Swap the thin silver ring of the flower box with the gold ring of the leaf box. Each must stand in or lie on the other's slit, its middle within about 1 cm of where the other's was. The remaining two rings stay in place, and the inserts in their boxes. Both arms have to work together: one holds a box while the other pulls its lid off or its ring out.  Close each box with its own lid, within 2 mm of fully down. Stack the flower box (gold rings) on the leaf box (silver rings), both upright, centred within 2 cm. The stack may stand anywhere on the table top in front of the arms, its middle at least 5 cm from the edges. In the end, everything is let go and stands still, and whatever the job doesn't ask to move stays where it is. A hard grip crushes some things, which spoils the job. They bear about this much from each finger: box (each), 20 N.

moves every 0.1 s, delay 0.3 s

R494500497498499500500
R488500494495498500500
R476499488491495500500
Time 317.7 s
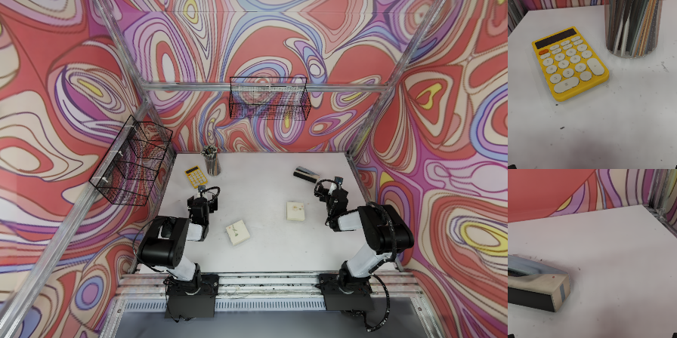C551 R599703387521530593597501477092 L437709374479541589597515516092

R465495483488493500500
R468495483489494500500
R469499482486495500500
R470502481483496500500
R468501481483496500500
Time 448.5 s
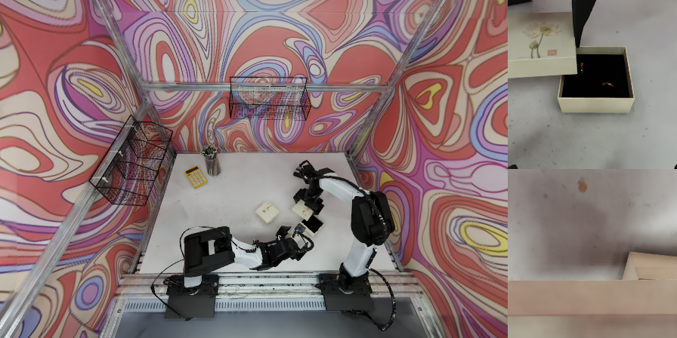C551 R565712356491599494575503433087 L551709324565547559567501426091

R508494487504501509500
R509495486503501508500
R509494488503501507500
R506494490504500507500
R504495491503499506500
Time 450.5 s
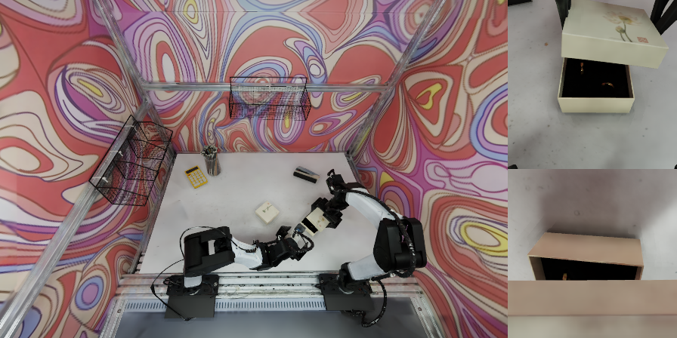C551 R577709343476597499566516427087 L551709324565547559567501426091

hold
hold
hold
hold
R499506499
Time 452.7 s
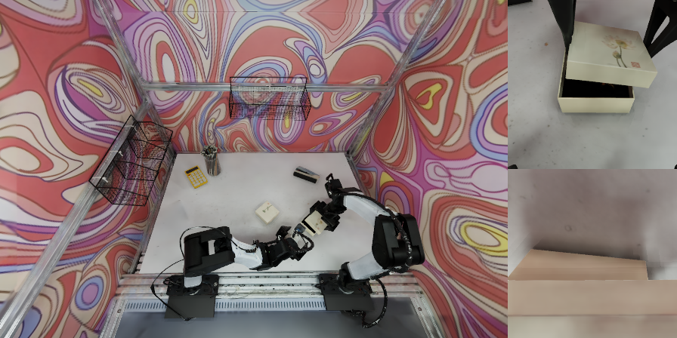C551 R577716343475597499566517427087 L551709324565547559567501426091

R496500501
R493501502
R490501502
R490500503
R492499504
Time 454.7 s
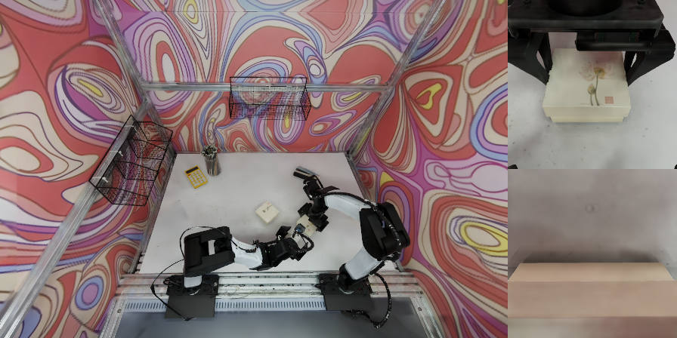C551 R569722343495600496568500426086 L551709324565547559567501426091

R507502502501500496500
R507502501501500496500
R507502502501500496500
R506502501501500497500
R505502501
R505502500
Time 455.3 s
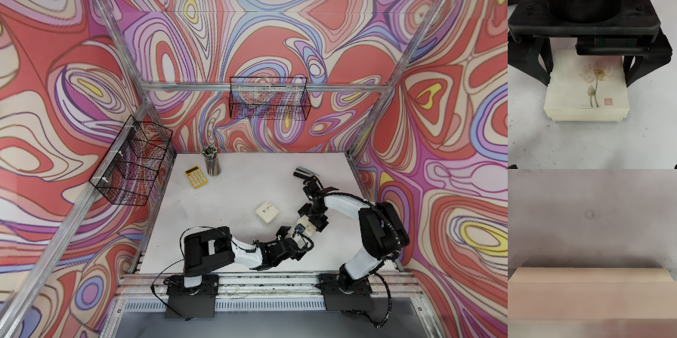C551 R569723343496600497568500426086 L551709324565547559567501426091

R504502500
R504501500
R504501500
R504498500
R503494500
R503485500
R503475500
R499459501
R493445502
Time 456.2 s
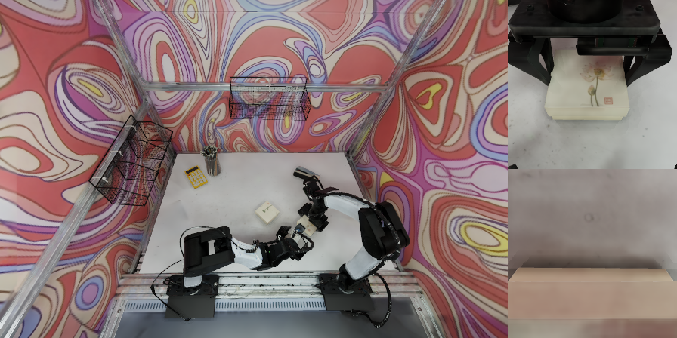C551 R570723344497600497568500426086 L551709324565547559567501426091

R477451506502500503500
R464464504500500503500
R462480500498500503500
R461489502497502503500
R460493504497503503500
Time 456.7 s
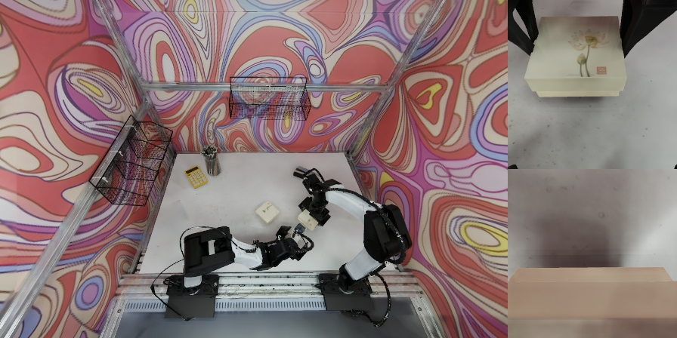C551 R568711347501600500568499427086 L551709324565547559567501426091

R455491507498503503500
R451491509499502504500
R451490509499503504500
R453491508498503504500
R453491507498503503500
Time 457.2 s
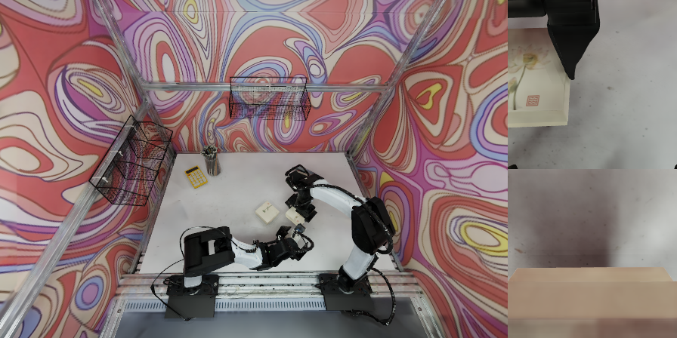C551 R553710350502600499570498428086 L551709324565547559567501426091

R453491505497502503500
R456491504497502503500
R469491500497502503500
R475492498496502503500
R478491497496502502500
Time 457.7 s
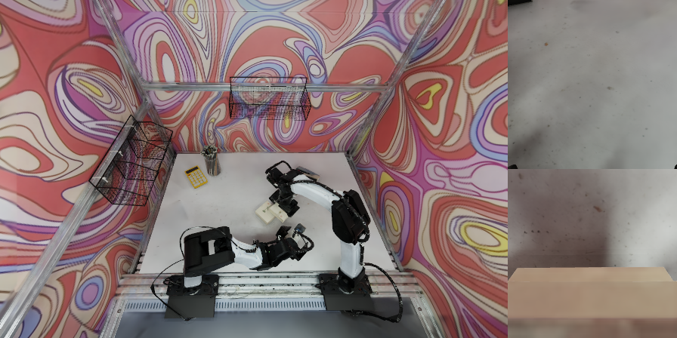C551 R534710356501600501570500428086 L551709324565547559567501426091

R476491499497501503500
R477492497497501503500
R482492495496501503500
R484492495496501503500
R485492496496501503500
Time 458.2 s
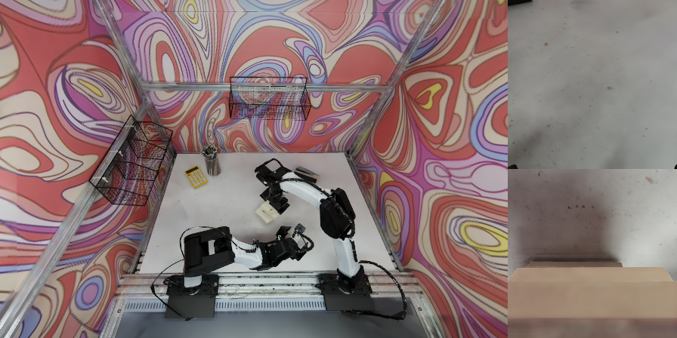C551 R525710359501600501569500428086 L551709324565547559567501426091

R485492495497501503500
R485492495497500503500
R486492494497500503500
R489492494497500503500
R492492494496500503500
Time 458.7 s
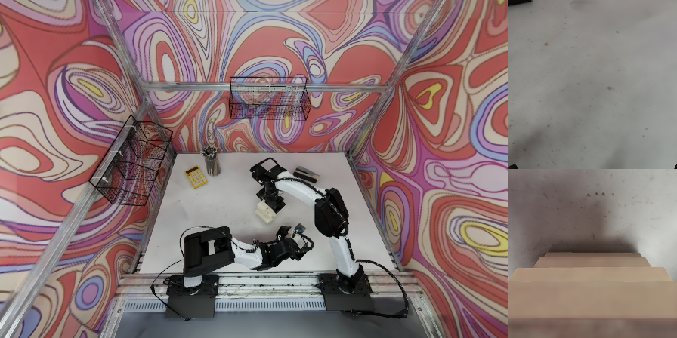C551 R521710360501600501569500427086 L551709324565547559567501426091

R493492493496500503500
R493492494497501503500
R494493493497501503500
R494493493497500503500
R494493494497500503500
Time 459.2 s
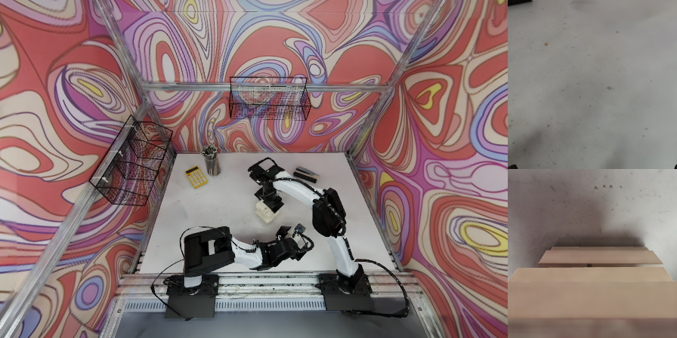C551 R519710360501600501569500428086 L551709324565547559567501426091

R494495496498500503500
R496497497
R499500498
hold
hold
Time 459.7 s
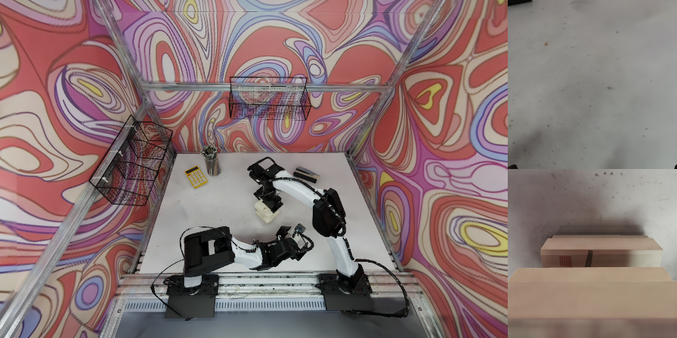C551 R518708359499600499569500427086 L551709324565547559567501426091

hold
R502502500
R502505499
R503509498499500500500
R503510498
R501509500
R501507501
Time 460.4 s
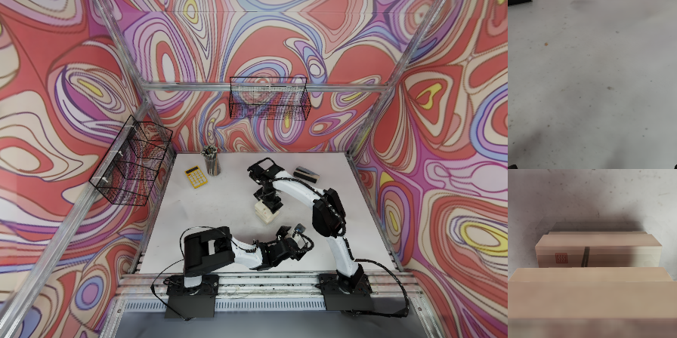C551 R518709358499600497569499427086 L551709324565547559567501426091

R500505503
R500505503
R499505503
R499503503
R499503503
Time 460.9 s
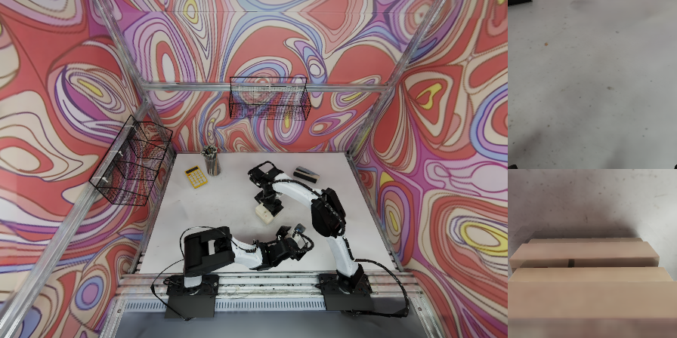C551 R519714357500600495569497427086 L551709324565547559567501426091

R499503503
R500503503
R500502503
R499502503
R499502503
R499502503
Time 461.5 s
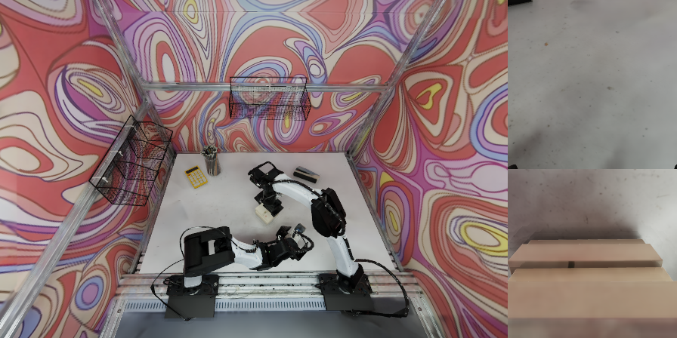C551 R519714357499600495569497427086 L551709324565547559567501426091

R500502502
R500501502500500500506
R500501502500500500506
R501499502
R502498500
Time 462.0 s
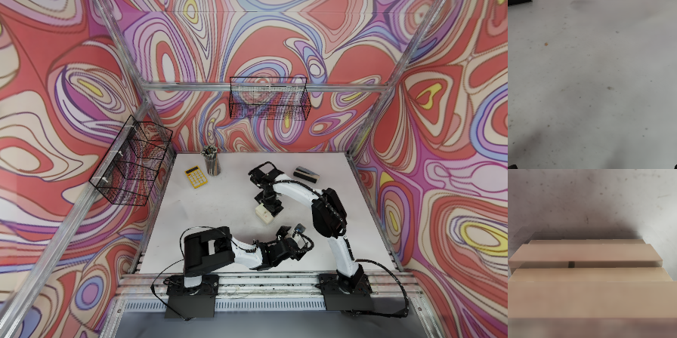C551 R519714357498600496569498427087 L551709324565547559567501426091

R503494498
R503489497
R504483496
R504476496
R503469497
R502464499
R505464496
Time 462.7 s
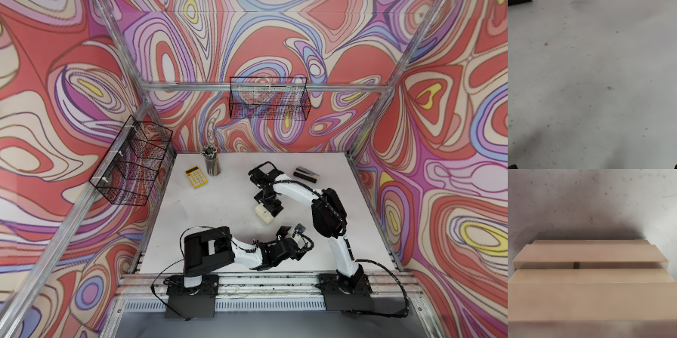C551 R518714357498600496569499427091 L551709324565547559567501426091

R508465493
R512472489
R512475488
R512478488
R512482488
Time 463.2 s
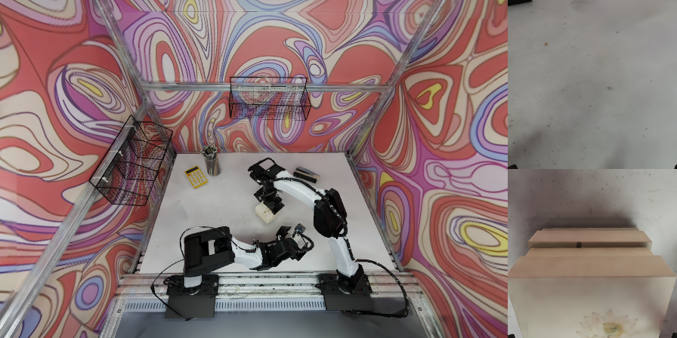C551 R519707357499600496569498427091 L551709324565547559567501426091

R511486490
R510487491
R509487491
R507486494
R504486497
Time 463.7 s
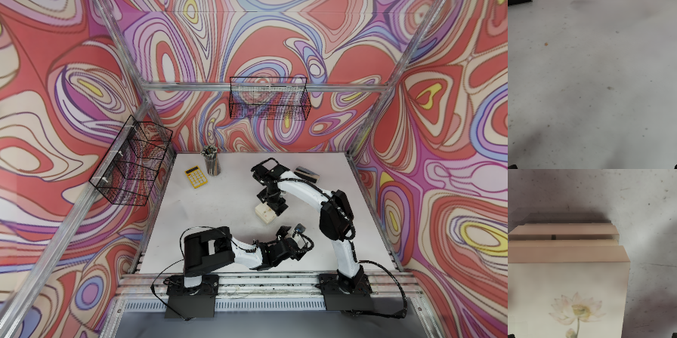C551 R522704353499600495569497427091 L551709324565547559567501426091

R502487499
R502488498
R502488498
R502489498
R502492498
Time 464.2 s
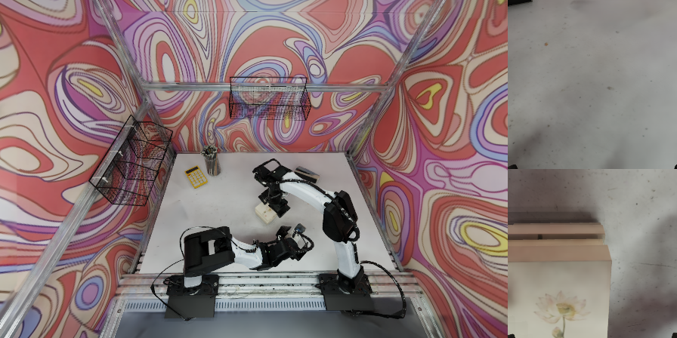C551 R524703351499600495569497427091 L551709324565547559567501426091

R502497498
hold
hold
hold
hold
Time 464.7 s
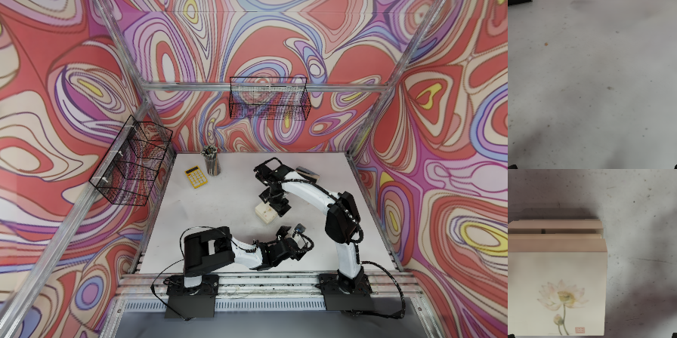C551 R524701351498600497569499427091 L551709324565547559567501426091

hold
hold
hold
hold
hold
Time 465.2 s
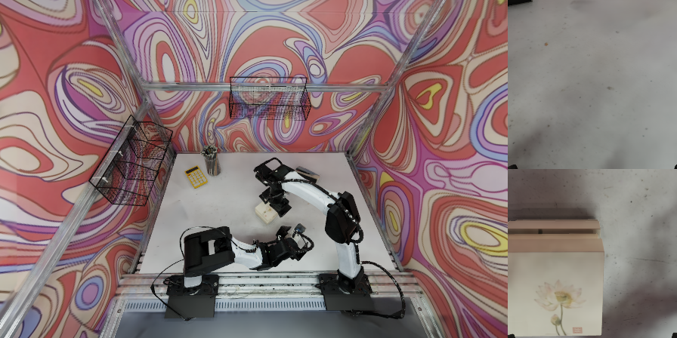C551 R524701351498600496569498427091 L551709324565547559567501426091

hold
hold
hold
hold
hold
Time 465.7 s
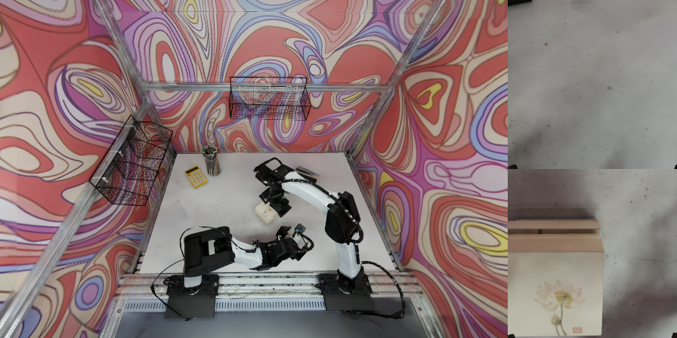C551 R524701351498600496569498427091 L551709324565547559567501426091

hold
hold
hold
hold
hold
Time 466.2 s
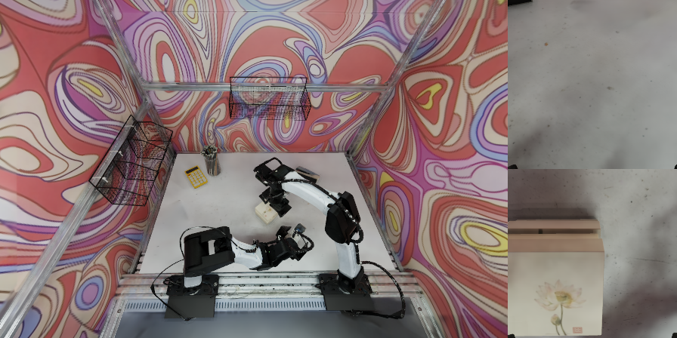C551 R524701351498600496569498427091 L551709324565547559567501426091

done
